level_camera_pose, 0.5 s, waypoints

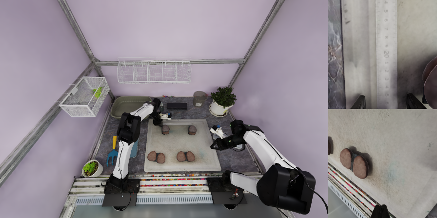R 305 677 242, -55 83 3, 81 52 27, 0. L -26 773 481, 36 93 0, 1 -1 -100, 48. Camera 795, 0 77 63, 100 1 0
R576669311445583503581552527000 L494693370536593500501499400048

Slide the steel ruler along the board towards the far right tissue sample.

L494696370536593497501497400048
